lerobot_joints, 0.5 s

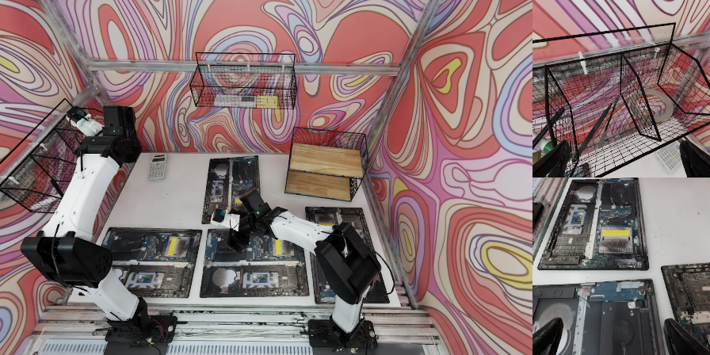R joints 43 104 67 -13 -37 -33, 264 75 112, -1 79 -61, 100 0 -2, 93. L joints 0 100 110 -48 -60 -37, 419 452 377, 38 87 -32, 92 -38 4, 94. Camera -85 -71 846, 64 1 -77, 2 -100 1
{"right_j1.pos": 42.6, "right_j2.pos": 104.0, "right_j3.pos": 66.9, "right_j4.pos": -12.7, "right_j5.pos": -36.9, "right_j6.pos": -33.2, "right_grip.pos": 99, "left_j1.pos": 0.0, "left_j2.pos": 99.6, "left_j3.pos": 109.9, "left_j4.pos": -48.0, "left_j5.pos": -59.8, "left_j6.pos": -36.7, "left_grip.pos": 100}

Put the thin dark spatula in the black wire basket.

{"right_j1.pos": 42.6, "right_j2.pos": 104.0, "right_j3.pos": 66.9, "right_j4.pos": -12.7, "right_j5.pos": -36.9, "right_j6.pos": -33.2, "right_grip.pos": 100, "left_j1.pos": -2.6, "left_j2.pos": 98.9, "left_j3.pos": 109.6, "left_j4.pos": -52.2, "left_j5.pos": -62.9, "left_j6.pos": -42.4, "left_grip.pos": 100}
